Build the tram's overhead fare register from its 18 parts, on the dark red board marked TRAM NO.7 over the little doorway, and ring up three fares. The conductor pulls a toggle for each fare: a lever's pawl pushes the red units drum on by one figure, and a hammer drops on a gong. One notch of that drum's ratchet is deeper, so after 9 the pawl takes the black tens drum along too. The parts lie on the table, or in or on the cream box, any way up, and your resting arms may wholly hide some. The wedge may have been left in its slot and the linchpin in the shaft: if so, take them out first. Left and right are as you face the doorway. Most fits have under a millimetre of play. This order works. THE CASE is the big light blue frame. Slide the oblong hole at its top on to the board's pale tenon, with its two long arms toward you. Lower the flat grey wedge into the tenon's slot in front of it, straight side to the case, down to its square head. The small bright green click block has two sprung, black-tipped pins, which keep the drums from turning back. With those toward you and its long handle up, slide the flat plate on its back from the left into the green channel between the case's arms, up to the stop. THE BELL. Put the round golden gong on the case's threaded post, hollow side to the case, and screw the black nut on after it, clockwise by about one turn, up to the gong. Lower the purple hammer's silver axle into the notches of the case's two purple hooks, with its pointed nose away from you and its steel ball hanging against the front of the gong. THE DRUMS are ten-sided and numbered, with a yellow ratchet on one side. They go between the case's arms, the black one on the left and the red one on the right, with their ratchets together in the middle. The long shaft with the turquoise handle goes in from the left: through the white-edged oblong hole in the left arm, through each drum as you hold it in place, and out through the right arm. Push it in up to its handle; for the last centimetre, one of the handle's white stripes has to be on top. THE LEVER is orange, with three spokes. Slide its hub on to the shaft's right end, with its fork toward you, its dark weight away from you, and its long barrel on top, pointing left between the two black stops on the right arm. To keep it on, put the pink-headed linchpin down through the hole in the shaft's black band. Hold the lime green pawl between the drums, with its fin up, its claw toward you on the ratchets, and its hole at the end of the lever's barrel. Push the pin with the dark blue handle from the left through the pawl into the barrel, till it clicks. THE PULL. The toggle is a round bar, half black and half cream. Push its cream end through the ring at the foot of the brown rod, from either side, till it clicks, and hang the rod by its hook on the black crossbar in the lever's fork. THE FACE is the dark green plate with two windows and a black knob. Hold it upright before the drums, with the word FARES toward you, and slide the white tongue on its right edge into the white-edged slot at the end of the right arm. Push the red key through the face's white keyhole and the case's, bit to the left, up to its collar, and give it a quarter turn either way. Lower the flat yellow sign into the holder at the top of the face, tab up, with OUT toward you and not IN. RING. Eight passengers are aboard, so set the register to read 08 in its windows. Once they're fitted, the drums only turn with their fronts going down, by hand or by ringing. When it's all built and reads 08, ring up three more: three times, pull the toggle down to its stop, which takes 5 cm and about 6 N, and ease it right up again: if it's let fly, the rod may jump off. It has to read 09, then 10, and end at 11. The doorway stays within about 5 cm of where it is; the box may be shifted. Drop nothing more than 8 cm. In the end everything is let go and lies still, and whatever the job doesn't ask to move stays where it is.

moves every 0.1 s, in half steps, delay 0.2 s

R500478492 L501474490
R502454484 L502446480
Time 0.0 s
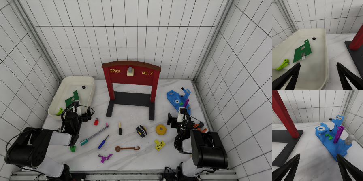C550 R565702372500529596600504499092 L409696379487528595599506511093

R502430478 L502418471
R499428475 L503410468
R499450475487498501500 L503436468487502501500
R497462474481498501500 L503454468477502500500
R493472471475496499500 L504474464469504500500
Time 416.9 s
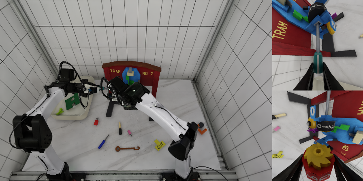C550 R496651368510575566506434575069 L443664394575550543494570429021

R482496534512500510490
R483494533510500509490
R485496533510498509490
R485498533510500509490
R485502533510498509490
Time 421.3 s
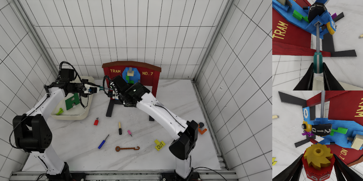C550 R495653374508571570506430571069 L443664394575550543494570429021

R491524526
R492524527
R492524527
R492524527
R492524527
R492524527
R492524527
R492524527
R492524527
R492524527
R492524527
R490520520
R488516513
R489510509
R490506506498500506490
R491502502
R492498498
R491496493
R490492491
R489488487
R490486485
R488486484
R485486486
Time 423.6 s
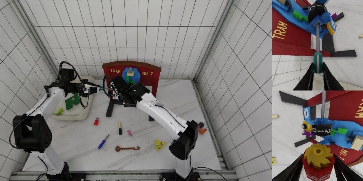C550 R495653374508571570505430571069 L443664394575550543494570429021

R483486485
R483486485
R488488490
R491490493500500506490
R491492493500500506490
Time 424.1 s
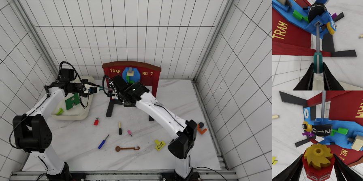C550 R495653374508572569506431572069 L443664394575550543494570429021

R488494492502498507490
R490494493500498506490
R490494493500500506490
R490494493
R492492492
R497484489
R499480489
R501482490
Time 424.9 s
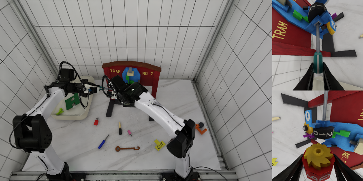C550 R493655375507573568506432573069 L443664394575550543494570429021

R503482490
R502482492
R502482492
R504482493
R504484495
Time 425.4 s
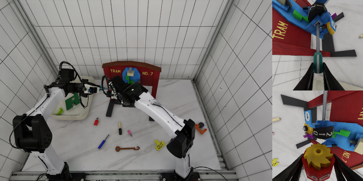C550 R493654374507573568508432573069 L443664394575550543494570429021

R503488497
R502494499
hold
R500504500
R500504500
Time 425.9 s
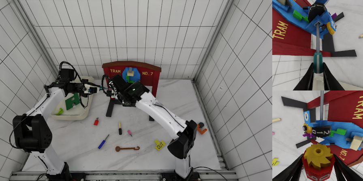C550 R493652374506572569508431572069 L443664394575550543494570429021

R500504500
R502504501
R502504501
R502504501
R502504501
R502504501
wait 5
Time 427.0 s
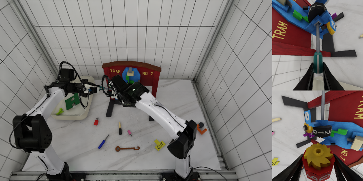C550 R493653373506573568508431572069 L443664394575550543494570429021

R499500502
R499502504
R500504506
R500504506
R500502508
R498500508504498501490
R498500508
R500502508
R499502512
